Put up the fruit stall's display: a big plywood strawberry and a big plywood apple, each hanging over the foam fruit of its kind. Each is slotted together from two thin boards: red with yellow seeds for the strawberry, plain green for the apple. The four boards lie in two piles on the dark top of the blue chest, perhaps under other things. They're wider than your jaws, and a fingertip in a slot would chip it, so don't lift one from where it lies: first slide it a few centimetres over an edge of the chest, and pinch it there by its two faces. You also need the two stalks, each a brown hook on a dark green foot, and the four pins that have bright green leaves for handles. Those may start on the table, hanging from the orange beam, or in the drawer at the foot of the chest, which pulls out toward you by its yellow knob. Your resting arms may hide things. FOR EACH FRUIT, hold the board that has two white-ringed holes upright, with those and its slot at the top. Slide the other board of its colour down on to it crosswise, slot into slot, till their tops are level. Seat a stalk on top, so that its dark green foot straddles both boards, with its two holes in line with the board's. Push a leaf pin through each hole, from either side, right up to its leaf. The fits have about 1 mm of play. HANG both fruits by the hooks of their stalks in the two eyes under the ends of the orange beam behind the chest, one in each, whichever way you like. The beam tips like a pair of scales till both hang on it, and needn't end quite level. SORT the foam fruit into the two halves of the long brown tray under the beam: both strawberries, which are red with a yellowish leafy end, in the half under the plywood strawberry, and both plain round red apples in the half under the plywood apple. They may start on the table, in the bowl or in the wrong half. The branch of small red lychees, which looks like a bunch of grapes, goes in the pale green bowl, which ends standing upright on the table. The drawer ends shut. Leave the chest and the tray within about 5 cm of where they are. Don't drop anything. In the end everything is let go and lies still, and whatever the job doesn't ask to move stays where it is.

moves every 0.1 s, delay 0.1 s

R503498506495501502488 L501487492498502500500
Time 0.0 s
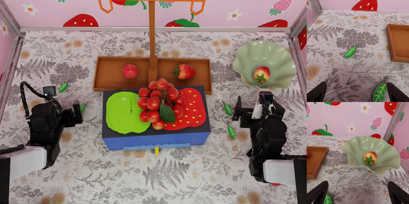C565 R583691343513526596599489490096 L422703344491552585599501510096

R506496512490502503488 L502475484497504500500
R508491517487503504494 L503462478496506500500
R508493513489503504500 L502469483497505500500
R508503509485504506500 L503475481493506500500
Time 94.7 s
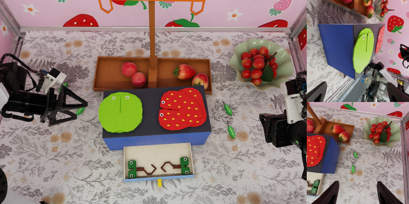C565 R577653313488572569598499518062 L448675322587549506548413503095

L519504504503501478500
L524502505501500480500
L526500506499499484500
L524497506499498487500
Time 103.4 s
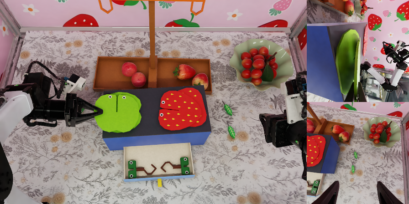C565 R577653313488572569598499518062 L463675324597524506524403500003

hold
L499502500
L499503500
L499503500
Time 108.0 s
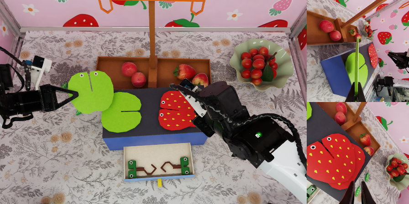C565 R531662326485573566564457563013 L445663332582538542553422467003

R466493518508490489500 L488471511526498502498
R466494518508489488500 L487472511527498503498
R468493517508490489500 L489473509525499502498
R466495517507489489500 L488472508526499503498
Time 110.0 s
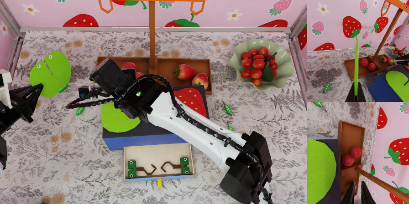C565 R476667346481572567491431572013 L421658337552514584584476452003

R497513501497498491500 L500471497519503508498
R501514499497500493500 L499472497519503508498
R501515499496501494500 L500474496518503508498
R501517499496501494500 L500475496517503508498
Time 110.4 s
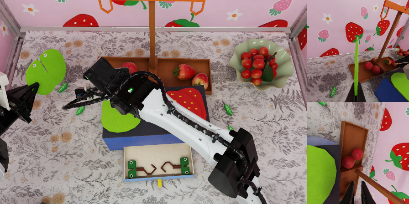C565 R474671347484575565485433573013 L419656337548508587587485453003

R500516500496501495500 L501475496517503508498
R501516500496501496500 L500476496516503507498
R501515500495502496500 L500477496516503507498
R502512500496502497500 L502478496514504507498
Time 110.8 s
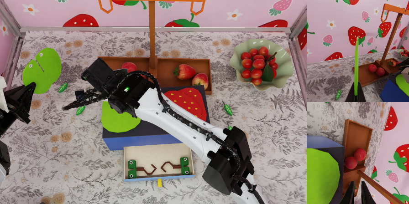C565 R473674348486577563483436575013 L417655337545504589589491455003

R502510499497502498500 L504479497512505506498
R504509497497502498500 L505481497510506505498
R503508498497501498500 L505483497509506504498
R503508498498501498500 L506484497509506504498
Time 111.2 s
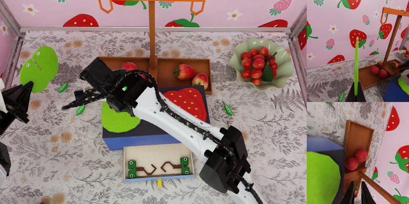C565 R473674348486577562483437575013 L417653337544501590589494456003

R503507498498501498500 L506485497508506504498
R502506499 L507486497507506504498
R502506499 L506488497506505503498
R501504500 L504491498505504503498
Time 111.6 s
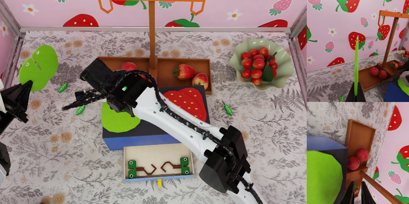C565 R473676347487579560482438577013 L418651336547498588588498453003

L502493499503502502498
R500498501 L500496500
R500497501 L500497501
R500497501 L499497501
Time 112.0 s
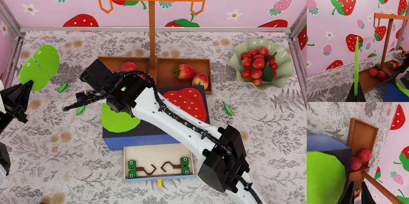C565 R473677347488579560482439577013 L418650336550497587587500450003

R500497501 L499497501
R500497501 L499498501
R499497501 L499498501
R499497501
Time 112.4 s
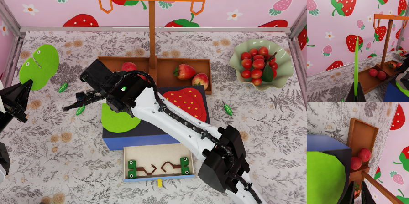C565 R473677347488579560482439577013 L418649336550496587587501450003

R499498500
hold
hold
hold
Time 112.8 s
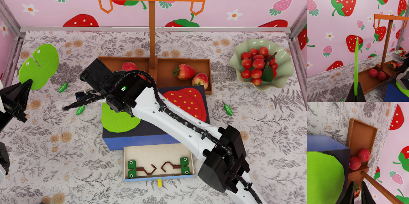C565 R473676347488579560482439577013 L418649336550497587587500450003

hold
hold
hold
hold
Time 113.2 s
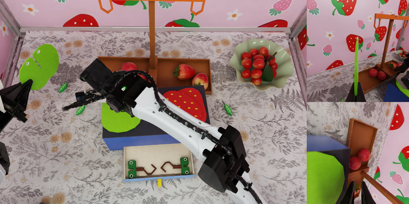C565 R473676347488579560482439577013 L418650336549497587587500451003

hold
hold
hold
hold
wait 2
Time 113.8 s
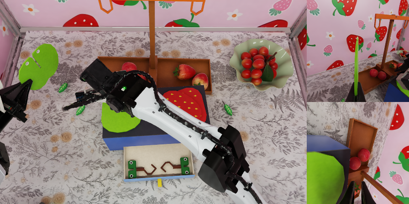C565 R473677348488579560482439577013 L418649336549497587587500451003

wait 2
R501505500
R502512500
R502511498
R500502498
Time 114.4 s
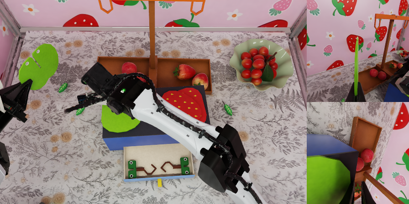C565 R474681348489579561482438577012 L418649336549497587587500451003

R501501491
R502501487
R504501482
R503502478
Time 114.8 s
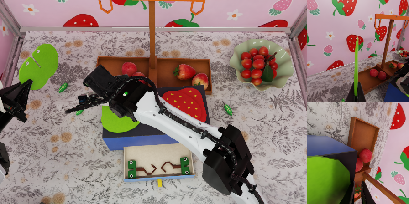C565 R474680347488577562484436575012 L418649336549497587587500451003

R503502475497500499500
R502503473497499499500
R502503473496499499500
R502504472496499498500
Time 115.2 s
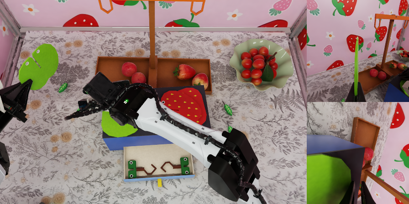C565 R475680342488576563485435575012 L418649336549497587587500451003

R501504478496499498500
R502504483496499498500
R503486488498499499500
R503468490500500499500
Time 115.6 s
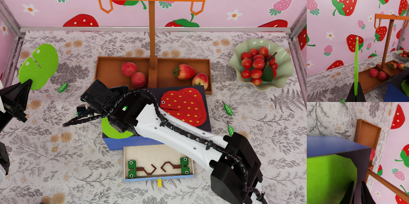C565 R474680339488576564485435575012 L418649336549497587587500451003

R504454482504501500540
R502442476508502502540
R505455464511503501540
R506466458512504502540
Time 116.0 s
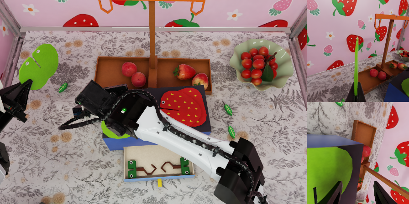C565 R474668332488573567485432571061 L418649336549497587587500451003

R509478457513505502535
R508485459513506502515
R505485462515507504500
R505483464515507505500
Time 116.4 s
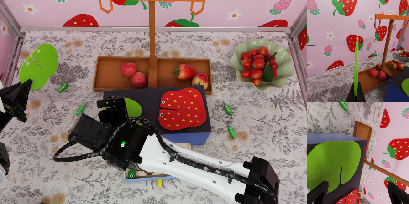C565 R475666316490565575484425564095 L418649336549497587587500451003

R506482463516507506500
R507481462516508506500
R507482463516508506500
R508497468518509505500
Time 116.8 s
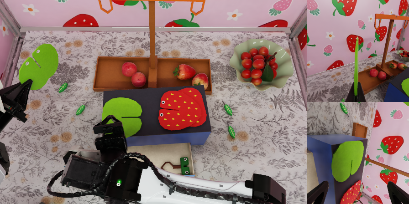C565 R474663302489554583489416553095 L418649336549497587587500451003

R512511473520509503500
R513513485517509502500
R508519494517508503500
R503525500518507504500
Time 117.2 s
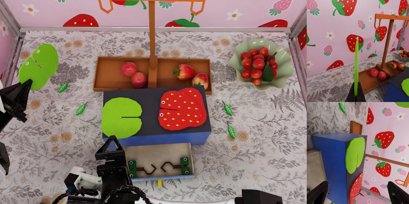C565 R476667294492543590493410542095 L418649336549497587587500451003

R502526502515506502500
R499521508513504501500
R497511515512504503500
R498503521511503503500
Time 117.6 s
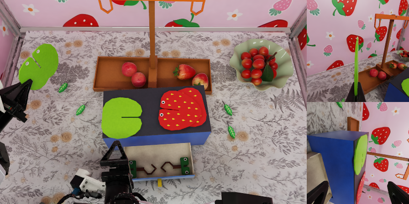C565 R477675295495532595496405532095 L418649336549497587587500451003

R498499523509503501500
R498496522507502499500
R497493515506501499500
R498493511505501498500
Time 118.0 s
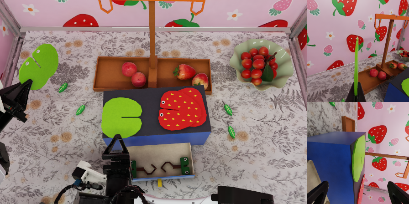C565 R477677301496526596500403526095 L418649336549497587587500451003

R499493510505501498500
R501493511504502498500
R502495512504502498500
R502495512504502498500
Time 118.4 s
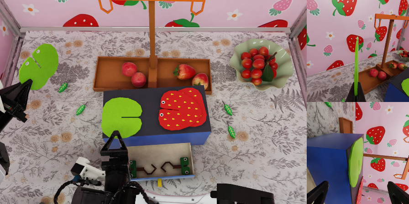C565 R476676303496524597500403524095 L418649336549497587587500451003

R502495511504501498500
R502495508503501498500
R502494505503501499500
R501494503
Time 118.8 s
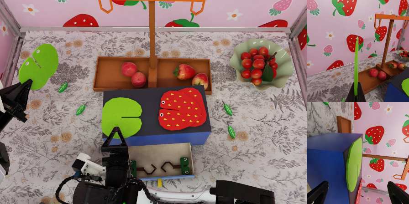C565 R476676306496523597499403523095 L418649336549497587587500451003

R502495502
R503495502
R503495502
R503496502
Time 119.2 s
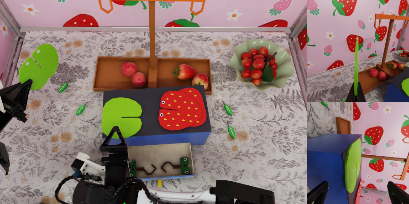C565 R476676306496522597499402522095 L418649336549497587587500451003

R503496502
R502497501
R501498500
R500498500
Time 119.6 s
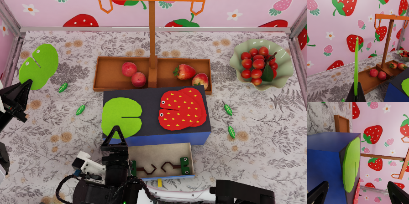C565 R476675306497521598498402521095 L418649336549497587587500451003

hold
hold
hold
hold
hold
